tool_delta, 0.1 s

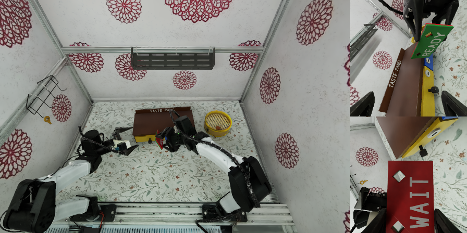R -78 707 431, -78 56 26, 45 80 -40, 60. L -220 692 443, 84 16 51, 23 75 -62, 92. Camera 894, -1 77 64, 100 1 0

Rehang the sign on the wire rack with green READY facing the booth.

R494472484529484496490 L523505523497523525501
